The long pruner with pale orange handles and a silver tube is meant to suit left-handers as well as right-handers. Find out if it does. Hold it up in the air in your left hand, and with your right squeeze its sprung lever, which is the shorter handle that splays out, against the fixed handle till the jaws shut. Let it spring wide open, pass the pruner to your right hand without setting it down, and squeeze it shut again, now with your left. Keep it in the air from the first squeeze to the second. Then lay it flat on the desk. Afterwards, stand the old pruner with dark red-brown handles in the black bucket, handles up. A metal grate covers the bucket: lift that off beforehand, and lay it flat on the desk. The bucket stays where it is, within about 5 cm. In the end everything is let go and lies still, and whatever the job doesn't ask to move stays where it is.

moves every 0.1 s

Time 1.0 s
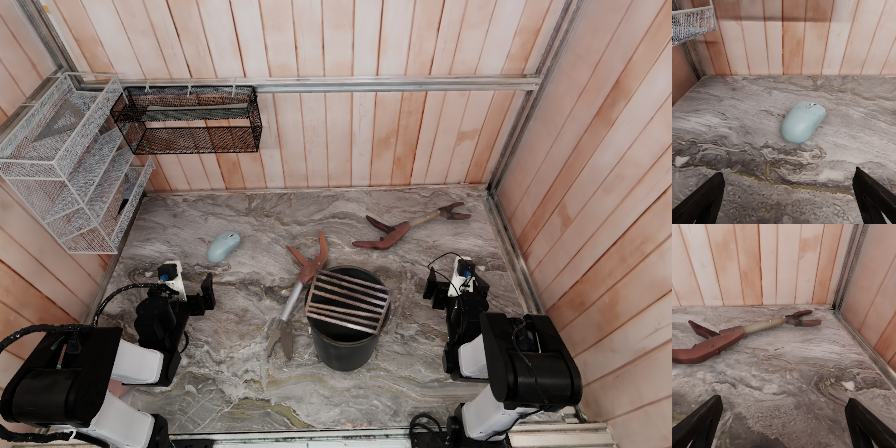C550 R569696373512518598599499488093 L407697372498522598600499502093

L505502502497501500460
L511504504495503500460
L519505506491505500471
L526502510489507500492
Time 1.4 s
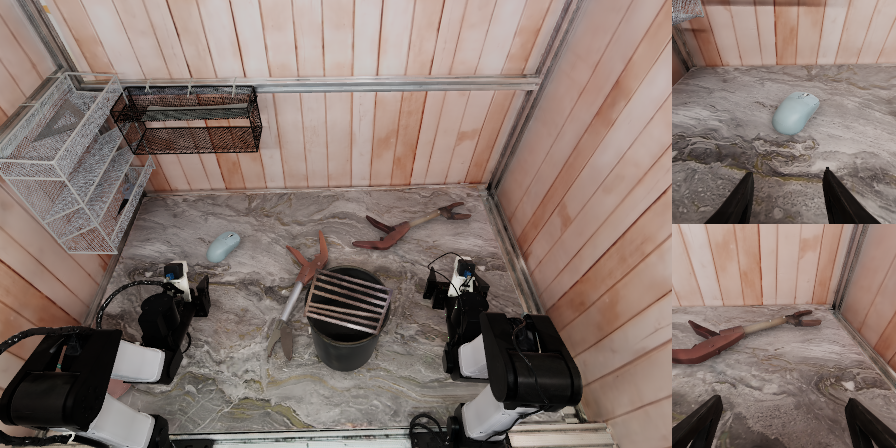C550 R569696373512518598599499488093 L411699372502528596600499498048

L533503510484508500500
L537508508479508500500
L539514505473508501500
L538518501470508502500
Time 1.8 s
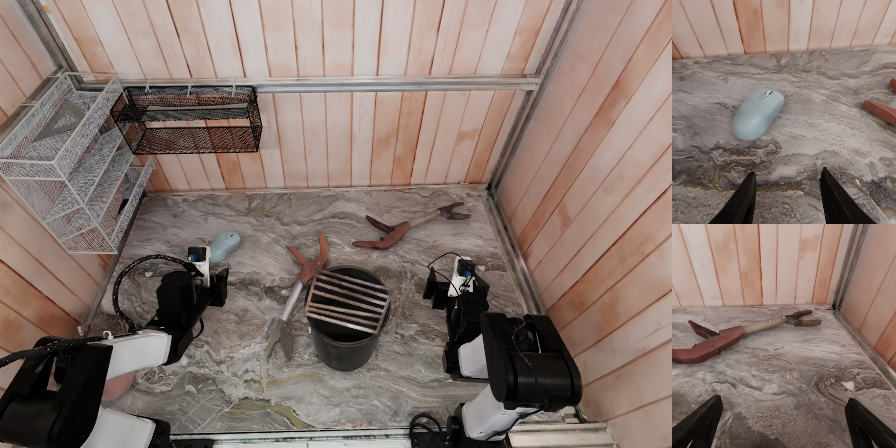C550 R569696373512518598599499488093 L425698377513543590599498487046

L538519498467507503500
L538520494465507504500
L540522490463507504500
L539526485460507505500
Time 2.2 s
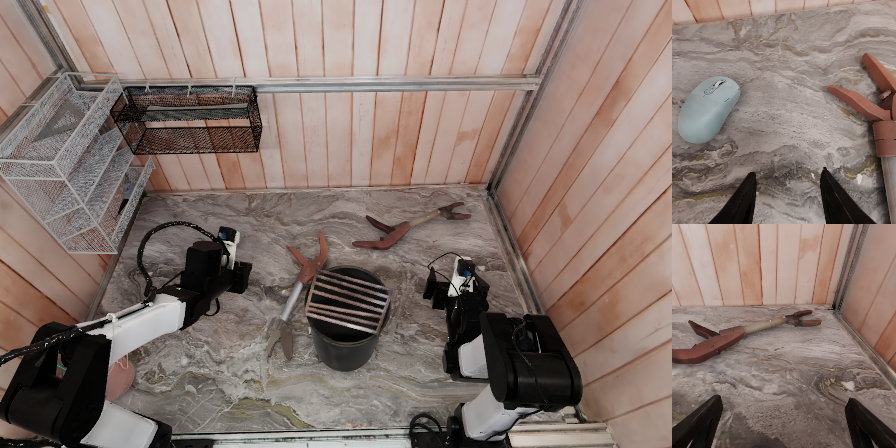C550 R569696373512518598599499488093 L439698380519565573597496478046

L542525480459508506500
L544521477459508506500
L546517474460509506500
L546515471460508506500
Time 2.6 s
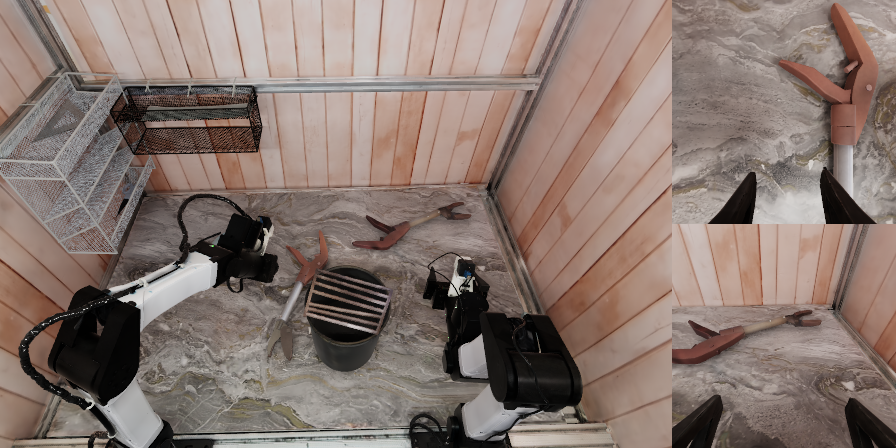C550 R569696373512518598599499488093 L456700380522586546595492470046

L538514470464507506500
L531513468468506507500
L519512468473504506500
L512509472478502506500
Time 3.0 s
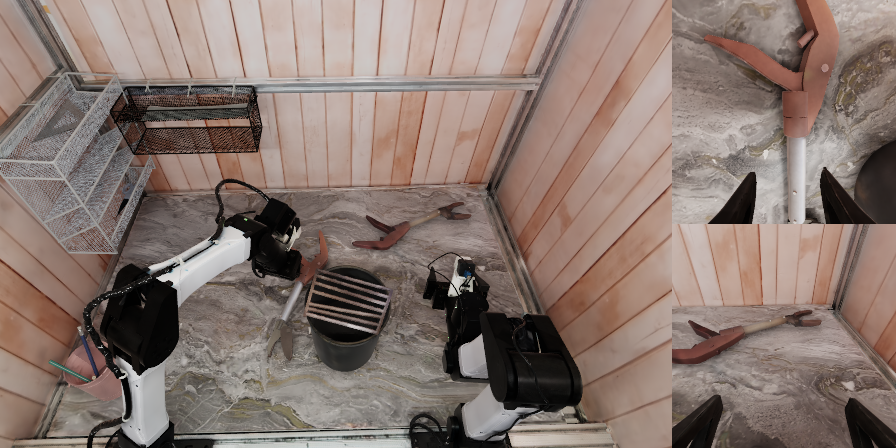C550 R569696373512518598599499488093 L468702376521595521593488465046

L504507478484500504500
L499505484489499503500
L497504487493499502500
L498503492495499502500
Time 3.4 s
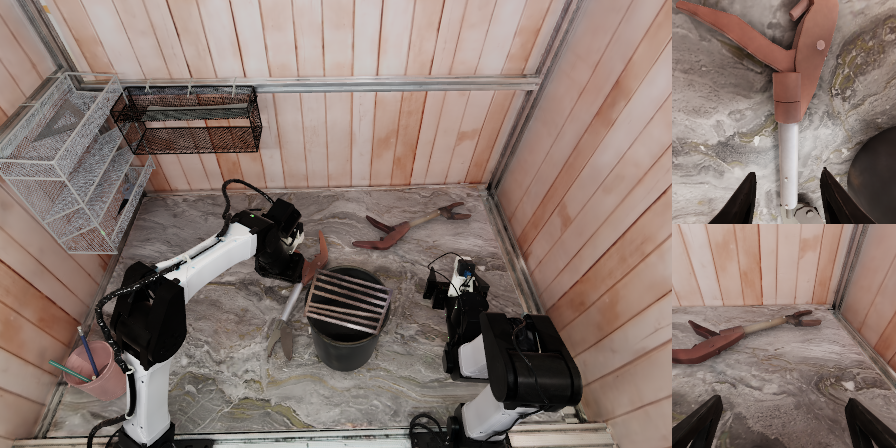C550 R569696373512518598599499488093 L469703372519597514593487466046

L499503494496500501500
L500502495497500501500
L501502497
L501502499
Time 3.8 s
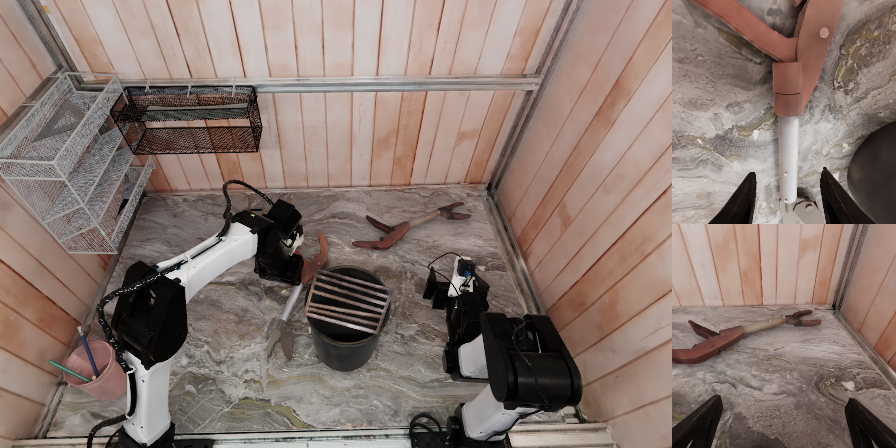C550 R569696373512518598599499488093 L468703371518598511593487467046

hold
hold
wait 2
L502507502
L504515504500499500500
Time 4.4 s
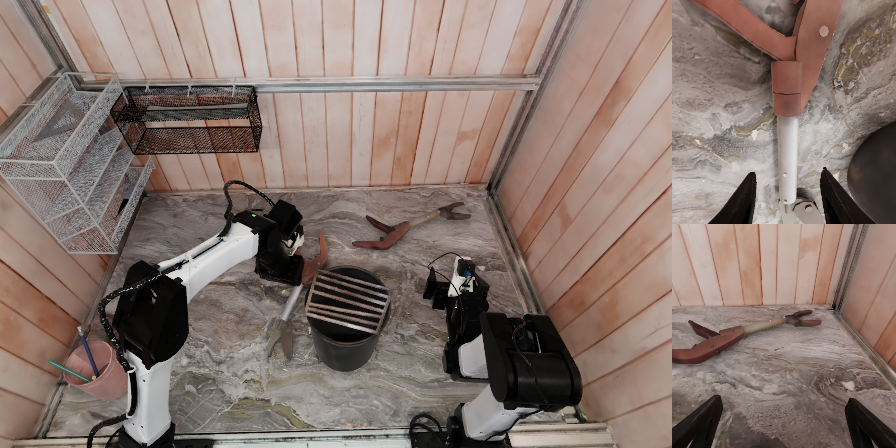C550 R569696373512518598599499488093 L469704371518598510593487467046

L506525505
L506532506
L505532504
L503529503
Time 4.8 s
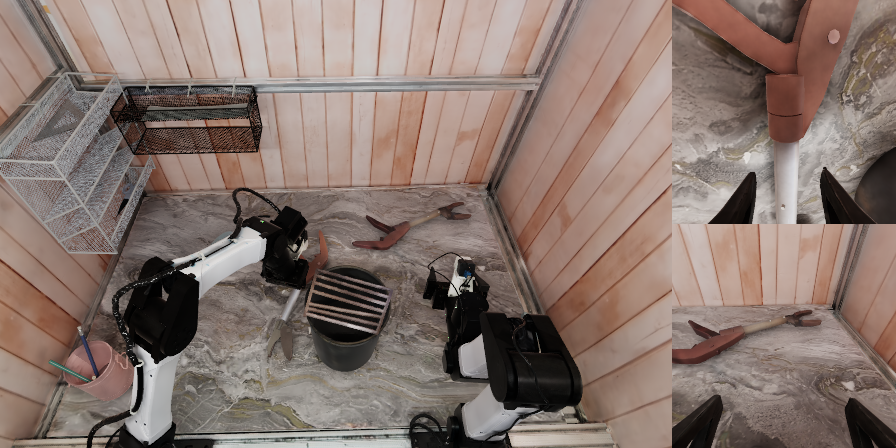C550 R569696373512518598599499488093 L471712372517598510594487467046

L503524502
L503521502
L501516501
L499512499
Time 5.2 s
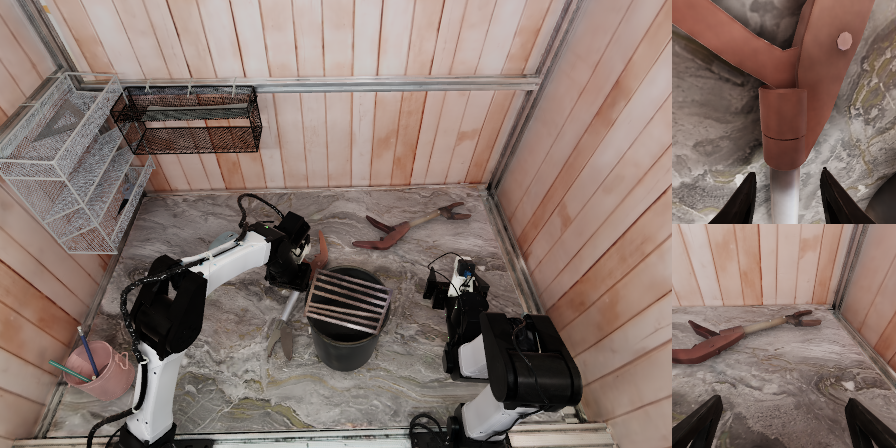C550 R569696373512518598599499488093 L472716374518598511593486467046

L498509498
L497507498
L497507497
L497507497
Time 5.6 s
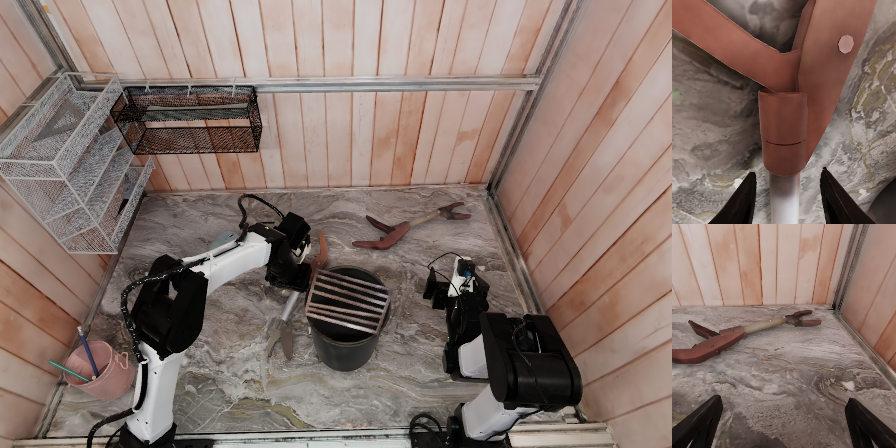C550 R569696373512518598599499488093 L472717374518598511593486467046

L497506497
L498504499
L499502500
hold
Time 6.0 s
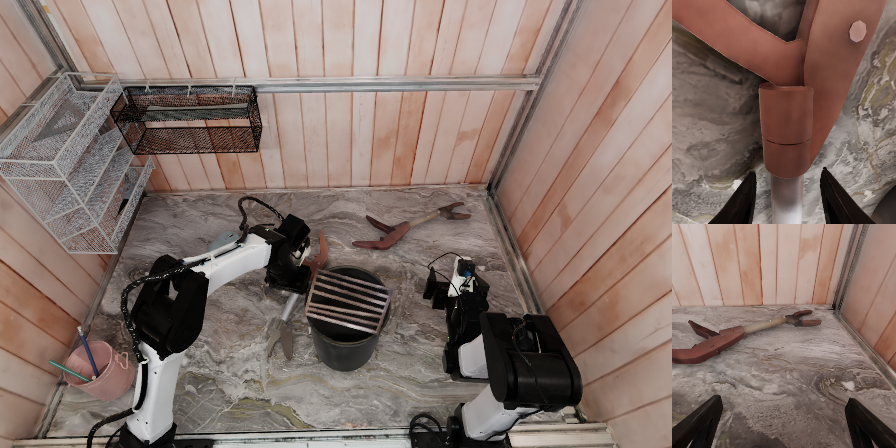C550 R569696373512518598599499488093 L472718373518598510594486467046

hold
L499500500500500500460
L499500500500500500460
L500500500500500500473
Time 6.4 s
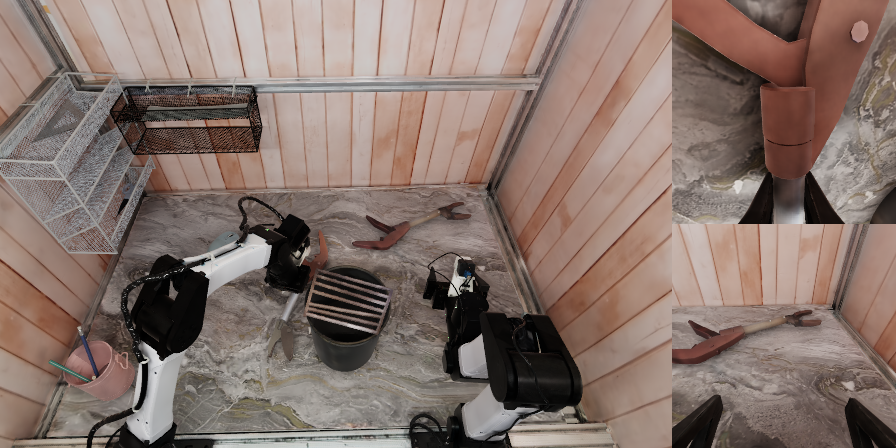C550 R569696373512518598599499488093 L472718373518598511594487467021

L500500500500500500479
L500500500500500500479
L500500500500500500479
L500490500
L500480500
L497467499499500497490
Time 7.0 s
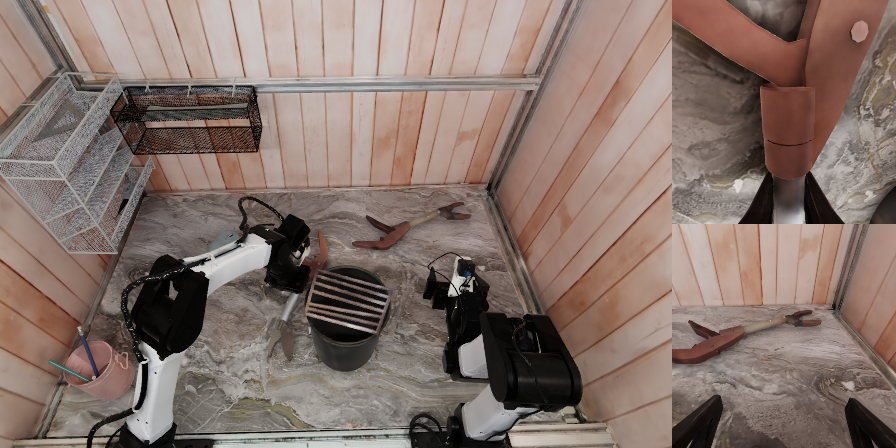C550 R569696373512518598599499488093 L471718372517598509594487468021

L496454501499500494490
L493449501499500486490
L490444504501499478490
R493493503501497504500 L485436502503499469490
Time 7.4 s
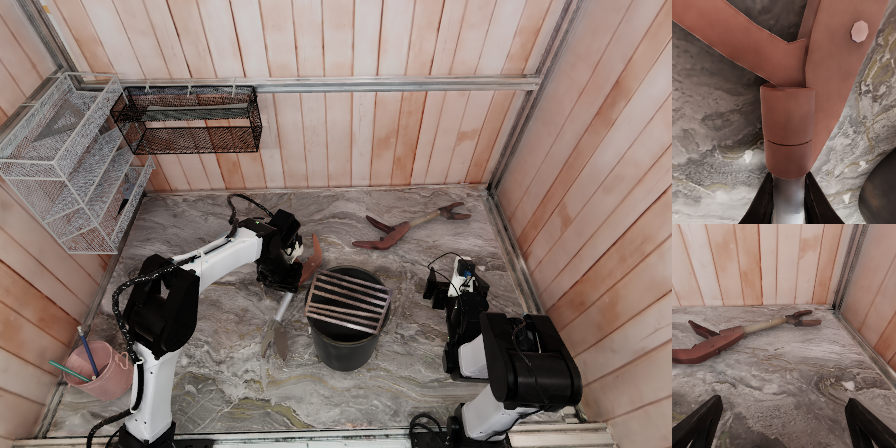C550 R569696373512519597599499488093 L467713370524597502593478472021

R486485506501494507500 L484431498504500462490
R474470509502489514500 L491426494505501457490
R463456511503484521500 L499422492506501453490
R450454509499479528500 L509417490507500451490
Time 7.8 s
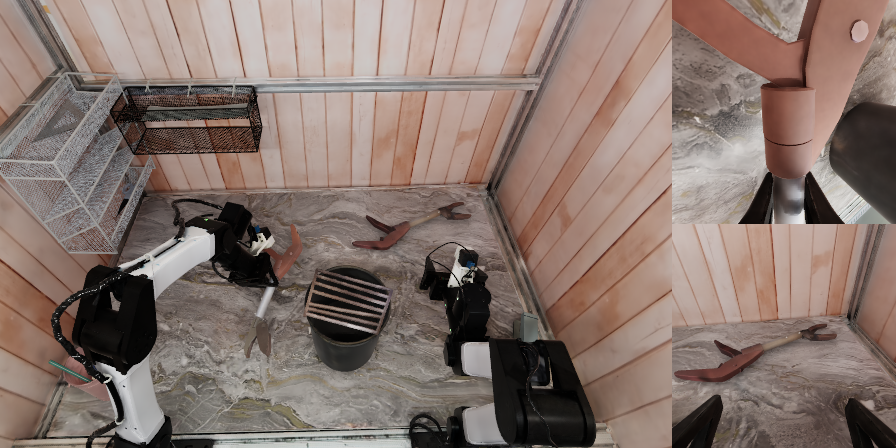C550 R563685376502514599599511497093 L458701367553585502583448482021

R444460506493475532500 L514411488507499450490
R441469503486474535500 L521403487506497450490
R441475500481473536500 L524397487505496449490
R441479497477474537500 L527397487505497452490
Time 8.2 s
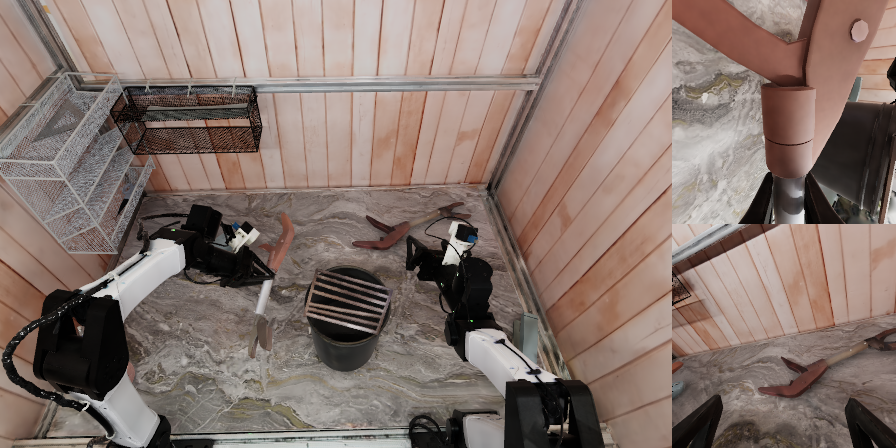C550 R548671379474515595589542518093 L460684362580559507559420491021

R441479494476474537500 L527399487505499455490
R440477491475475536500 L527406489507501461490
R439473490475475536500 L526412489509503466490
R438469488474475535500 L527419489512504470490
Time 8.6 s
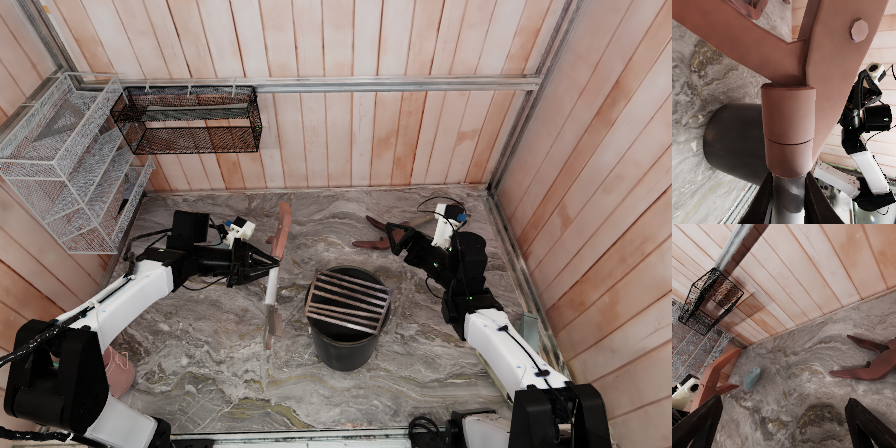C550 R531661378447519583564573524093 L466669360593533514533406500021

R438467487473475534500 L528422488514505473490
R437463484472475532500 L528424489516505475490
R437459483472475532500 L527424490518503476490
R439457482472475530500 L526425490520502475490
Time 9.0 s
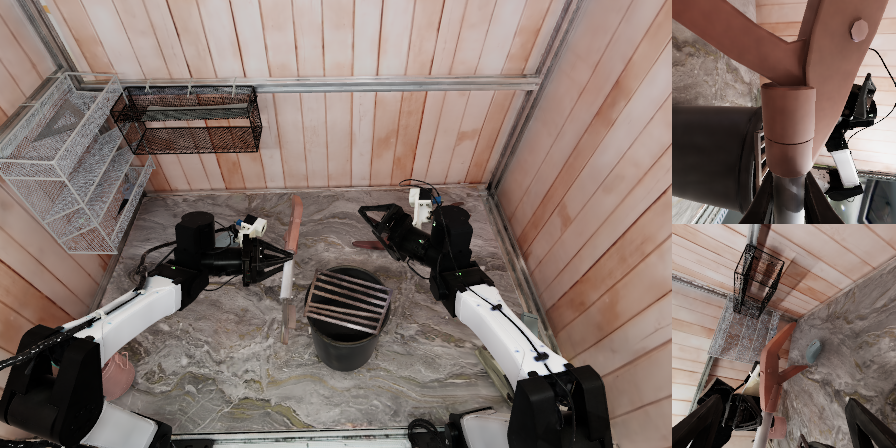C550 R512649376424515563532593516093 L475661359598516514516401502021

R442457482471475528500 L525426490520500475490
R450461484472477523500 L521428491520499476490
R456465485474479520500 L518432493519498477490
R467474486479484515500 L512442494517498480490
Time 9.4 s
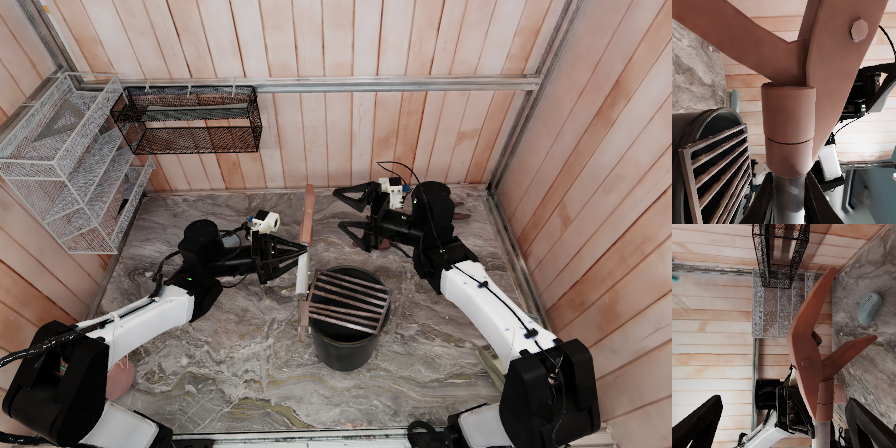C550 R497638373410509543508600496093 L484651356599499514499400498021

R474481488483487511500 L507450494515498482490
R484487491489491507500 L501456495515498486490
R491489494494494504500 L498460496515498489490
R494492495498496502500 L496462496516498491490
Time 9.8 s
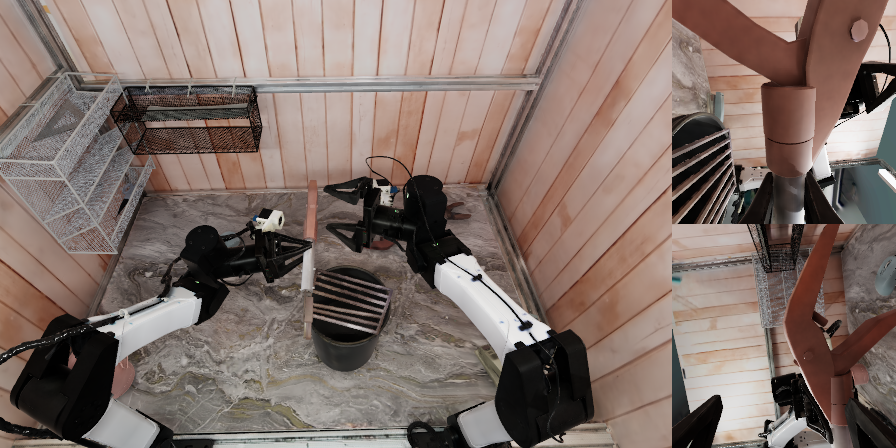C550 R493636371407507535502599484093 L486648356599492514492400499021

R495493497500497501500 L496465495515498492490
R495493497 L497467495515498493490
R496493497 L497468495515498493490
R496494498 L497470495514498494490
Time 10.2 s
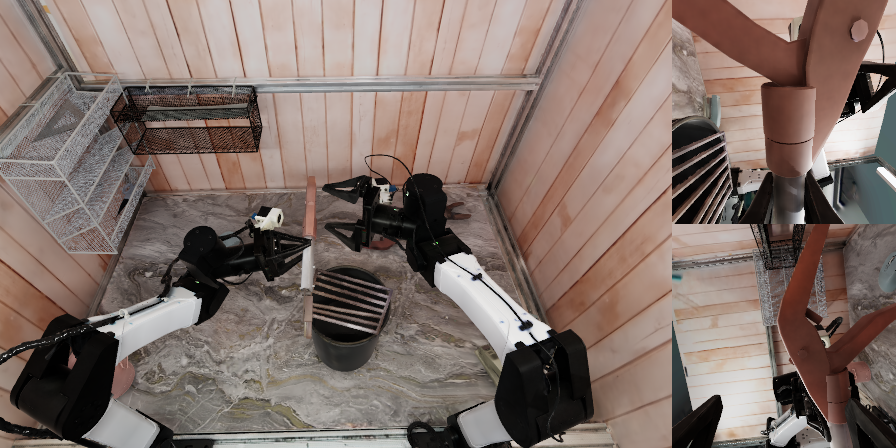C550 R493634371406507534501599484093 L485646357598489515490401495021

R497497498 L497473495513499494490
L498476495510499495490
L498480495509499497490
L498485496506500498490
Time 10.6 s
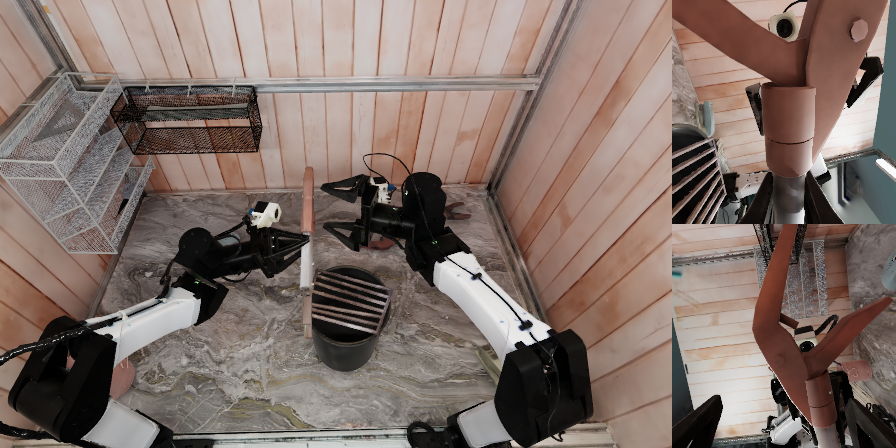C550 R492634370406506533501599484093 L485642355598485515486402487021

L499491499504500499490
L500497501
L501501502
L501503502
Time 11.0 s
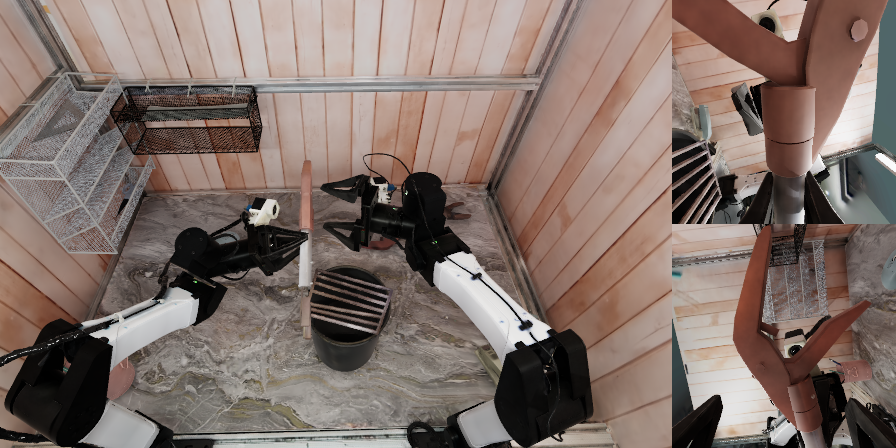C550 R492634370406506533501599484093 L485639355597483514485402484021

L501503502
L501503502
L501504502
L500505502
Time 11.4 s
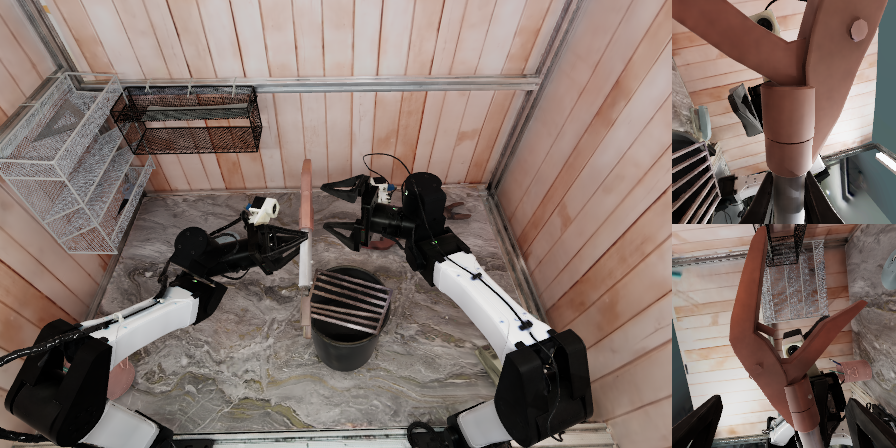C550 R492634370406506533501599484093 L485639355597482514485403483021

L500505502
L500505502
L501504501
L501504501
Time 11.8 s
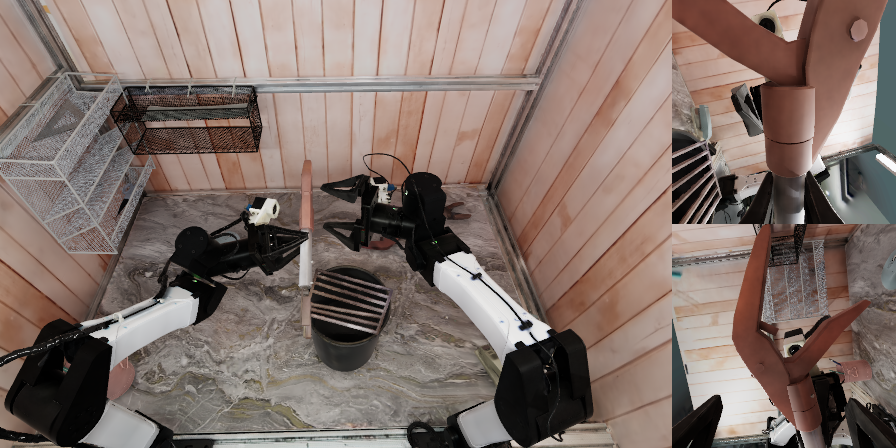C550 R492634370406506533501599484093 L485639355597483515485402484021

L501503501
L500502501
L500502501
hold
hold
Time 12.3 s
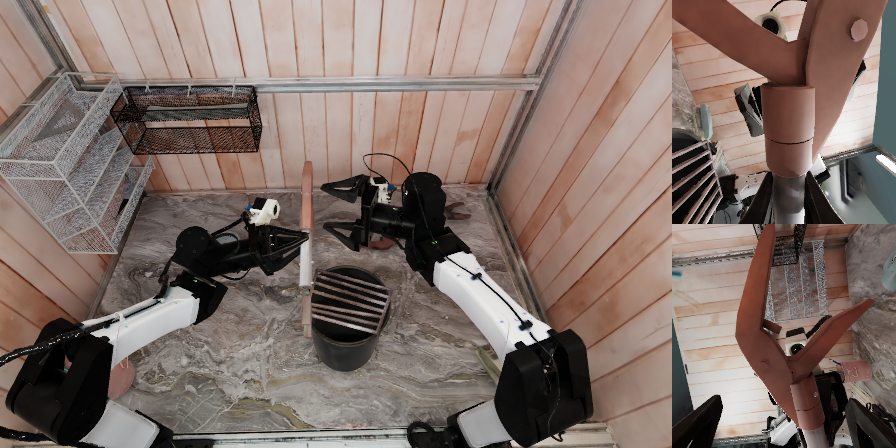C550 R492634370406506533501599484093 L485640355598483515486402485021

hold
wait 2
R492501504
R483501506500500501500
R471500512
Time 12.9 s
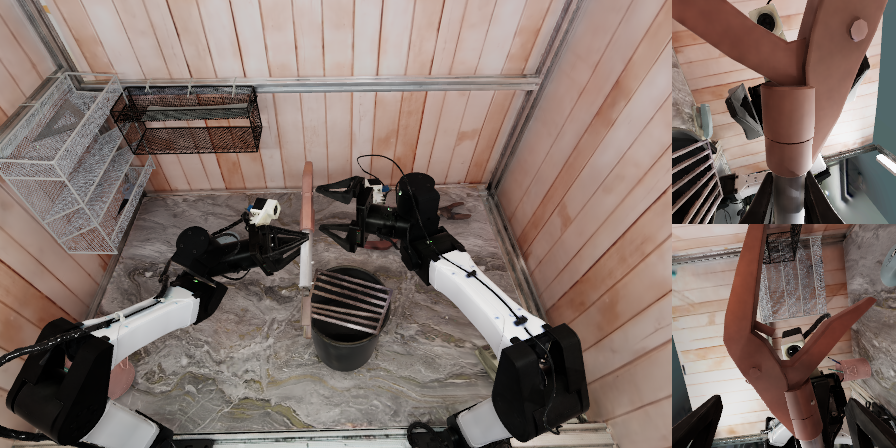C550 R488636370405508531502598482093 L485640355598484514486402485021

R465497517501501503500
R471492526503503503500
R480490532503504503500
R492489536503504503500
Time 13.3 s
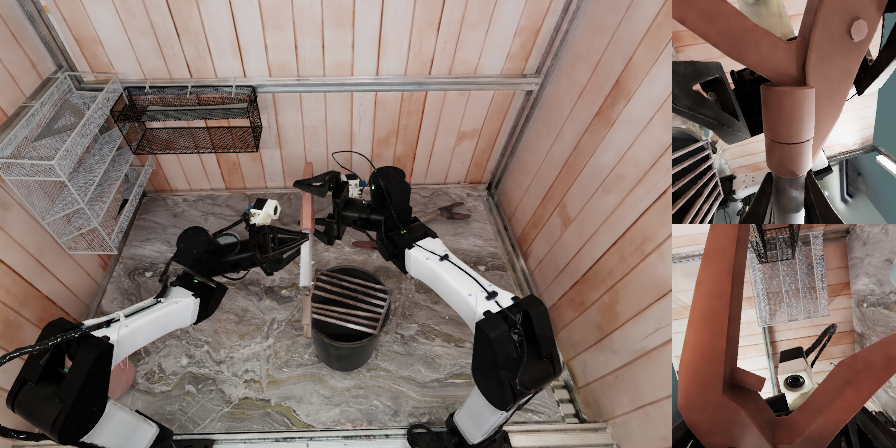C550 R478637377405507530502598482093 L485640355598484515486402485021

R499490537502503503500
R503492534502503502500
R505490533502503502500 L500499497
R508490533502504501500 L502500494
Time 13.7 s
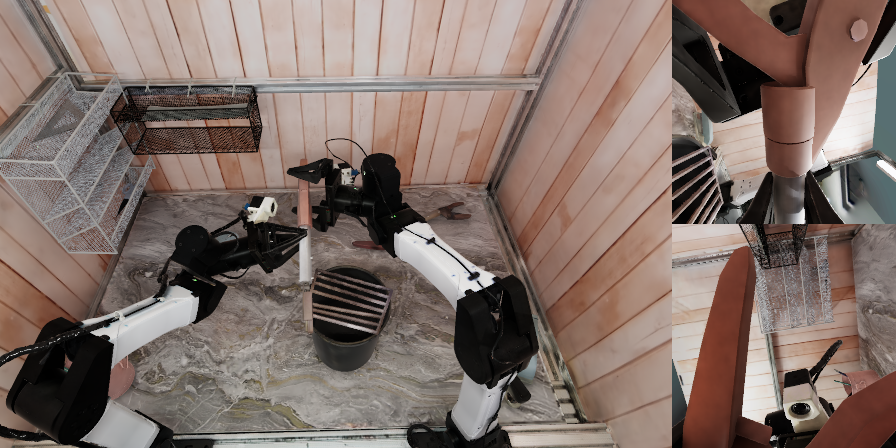C550 R475636385404506528501598481093 L484639357597483518486402484021

R510489532503504501500 L502501493500503500490
R510490524503504501500 L502502494
R510492517503504501500 L502502494
R510492512503504501500 L502503495
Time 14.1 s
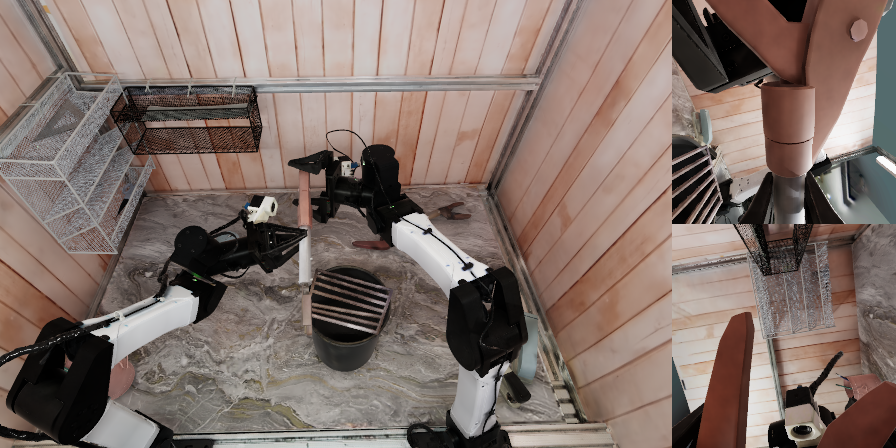C550 R475636389404507528501598481093 L484639357597482516485403483021

R510491510504504501500 L502504497
R509491510504504501460 L501504498
R509490510504504501460 L501504499
R507493508503504501460 L500503500
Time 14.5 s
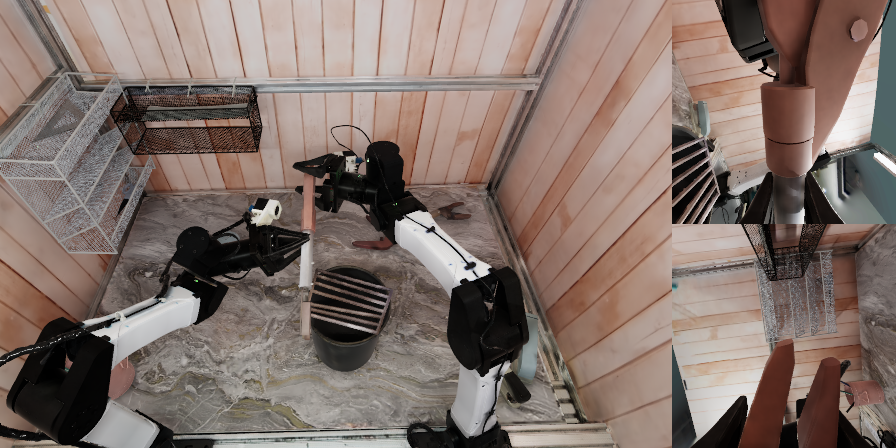C550 R477634391405505531500599484055 L485639354598483513485402486021

R502500503500501500460 L498501504
R501500502499501501460 L497501505501497500490
R501500502499501501460 L497501504501497500490
R501500502499501501460 L497501504
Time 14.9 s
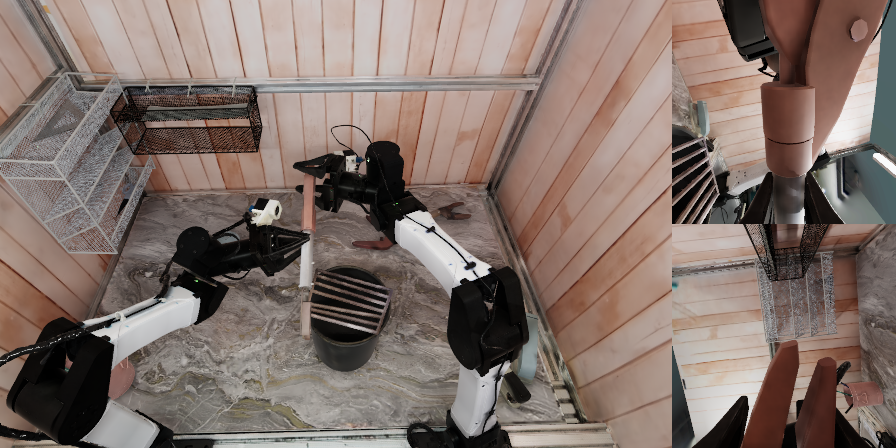C550 R477634392405505531500599485054 L485639354598483513485402486021

R501500502 L498501504
L498501503
L499501503
L499501502
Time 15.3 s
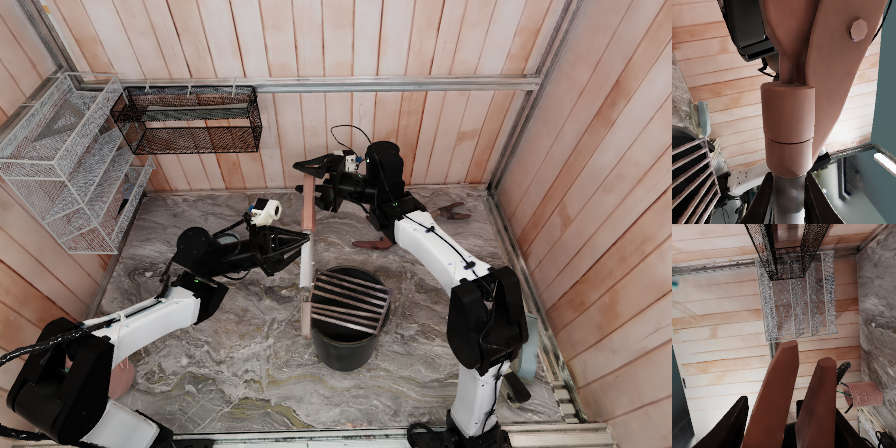C550 R477634392405505531500599486054 L485639355598483513485402486021

L499501502
L499501502
R501501501
R501501501
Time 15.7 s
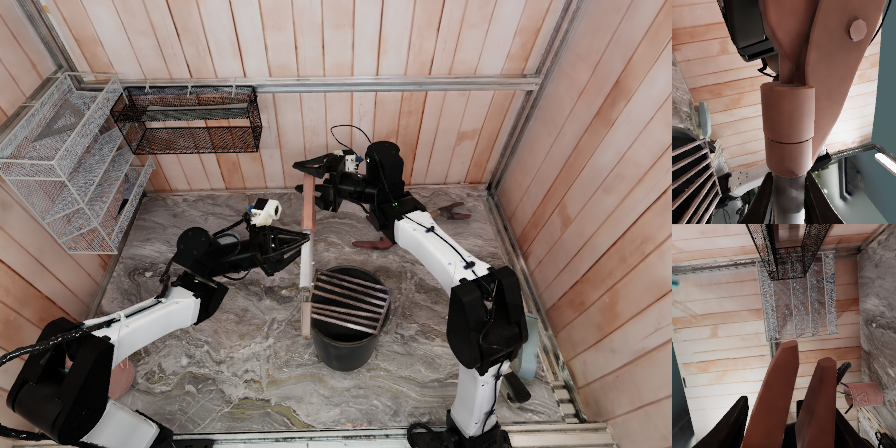C550 R477634392405504530500599486054 L485639355598483513485402485021

R501501501498501500540
R501501500498501500540
R501501499499501500533
R500500496503499498500
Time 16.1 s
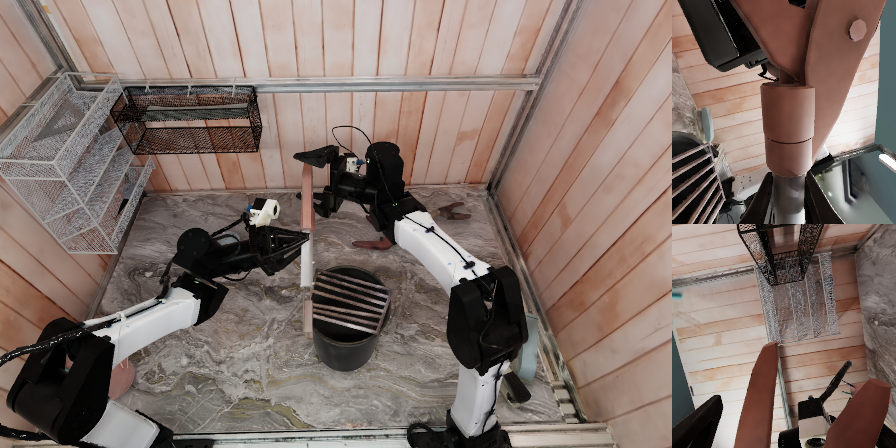C550 R478634393406505533498598479092 L485640355597483516486403482021

R501501488505499498500 L500499498497502500490
R501501479505499498500 L500499498497502500490
R502499469506499499500 L500499498497502501490
R501489461509499500500 L501499498498502501490
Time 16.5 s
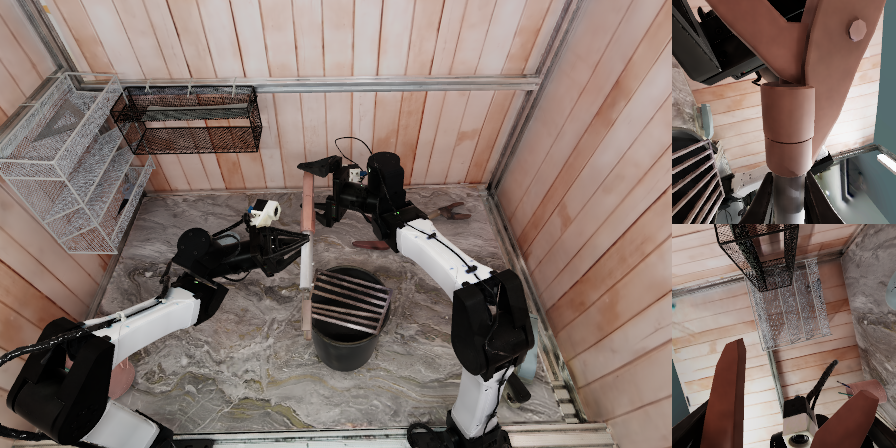C550 R480640391407509537499597474093 L485641354598484513486402485021

R499484450511497500500 L500497500
R495482440512494500500 L499495504
R490486429517491500500 L497494508500495498490
R487491422521488499500 L497494511500494498490
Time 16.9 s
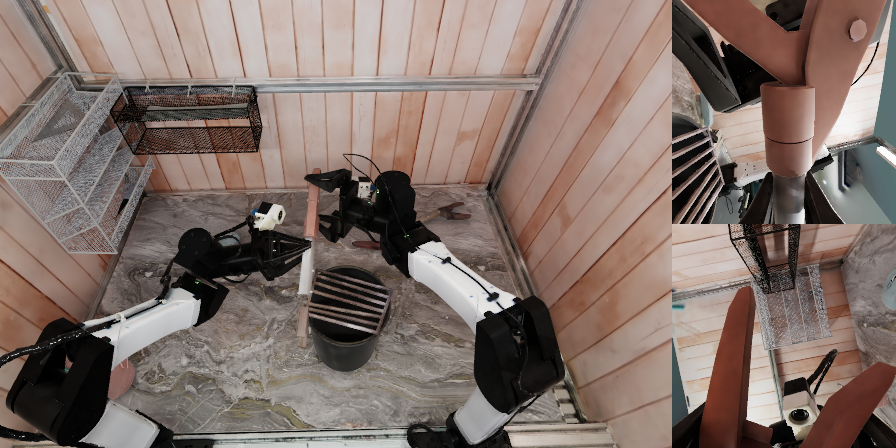C550 R484639380411506544496598479093 L486641351599486508487402487021

R487499421524488498500 L497494512501493498490
R487505420525487497500 L496493514501492497490
R487508423525487497500 L496492513502492497490
R494504436525492498500 L499494502503499499490
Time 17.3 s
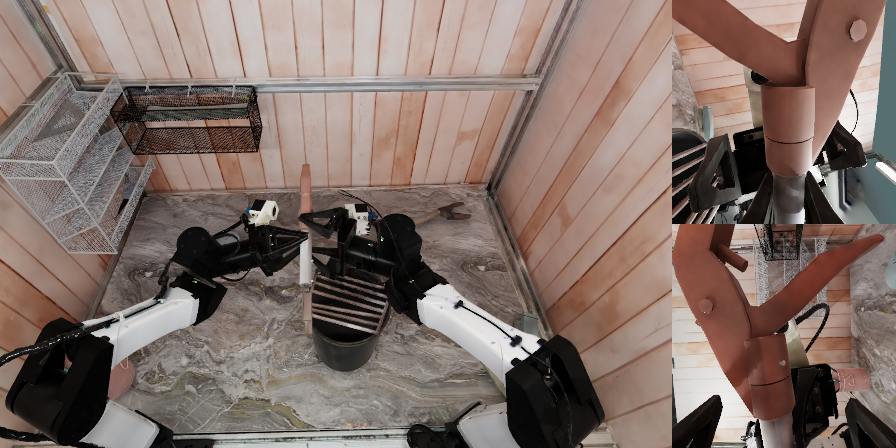C550 R482643358408501538499600495093 L484641357597484518486402488021

R496499451523495499500 L503495493504503500490
R496496459521495499500 L504496491504505500490
R496494473516495499500 L504496491504505500490
R496496481512495499500 L503496492504504500490
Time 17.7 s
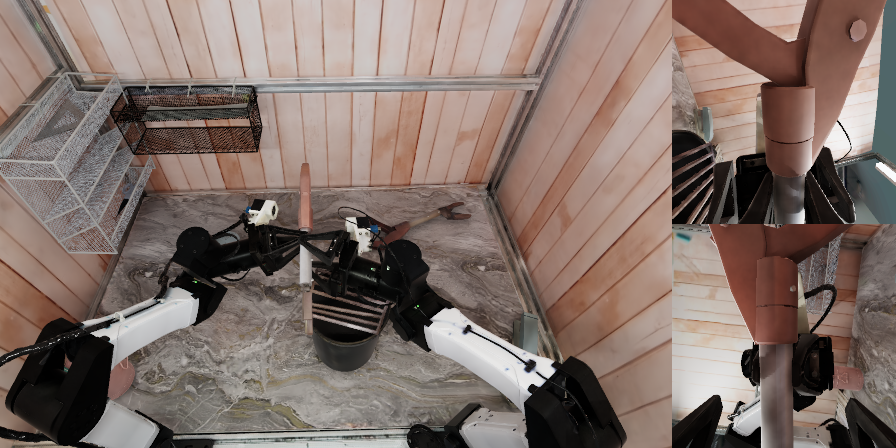C550 R482643350408496538499600508093 L484641357597484518486402487021

R495497485509495499500 L502497494503503500490
R494499485507495498500 L502498496502502500490
R494500485506494498500 L501499497
R494500485506494498500 L501499498
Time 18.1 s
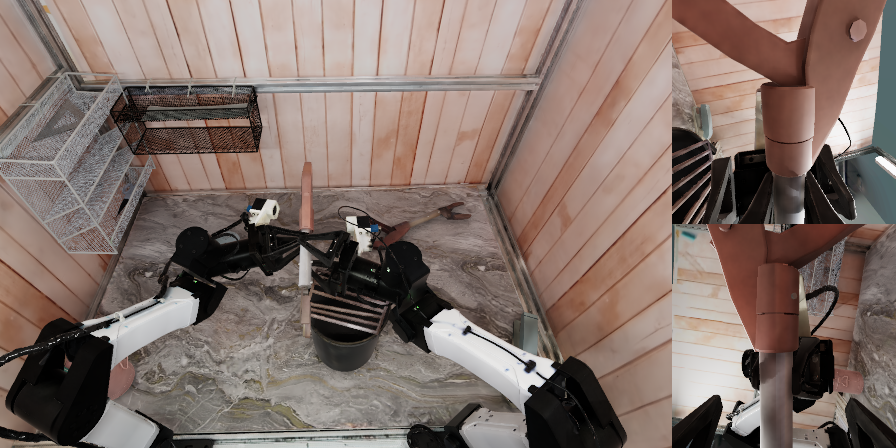C550 R482642350408494538498599511093 L485640356597484515486402486021

R495500486505494498500
R496500489503495498500
R497500493502496499500
R499501496
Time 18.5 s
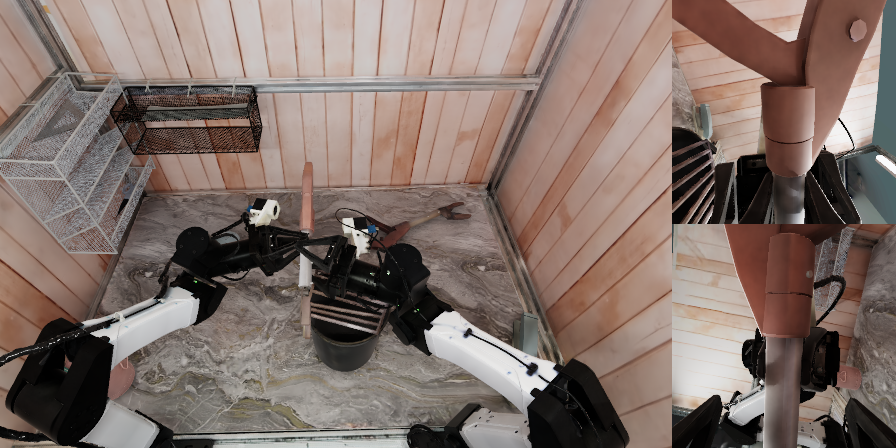C550 R481642347406494534499599516093 L485640355598484515486402485021

R499502499
hold
hold
R500502501
